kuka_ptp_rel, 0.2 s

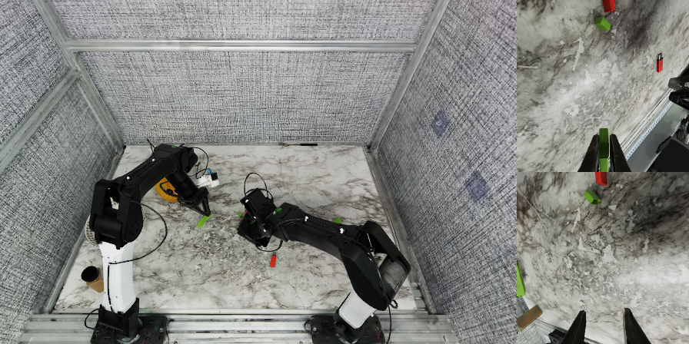R joints 45 93 59 -27 -10 70, 257 -14 98, 24 44 -87, -33 -80 -50, 33. L joints -15 123 102 -80 33 19, 332 119 110, -31 -47 -83, -42 -71 56, 7. Camera -138 -56 893, 64 0 -77, 0 -100 0

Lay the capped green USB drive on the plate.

R: PTP_REL {A1 -0.15, A2 0.53, A3 0.94, A4 -4.72, A5 0.77, A6 -2.54}
L: PTP_REL {A1 2.01, A2 -1.97, A3 -1.61, A4 0.53, A5 -4.39, A6 1.78}
L: GRIP(0.0)
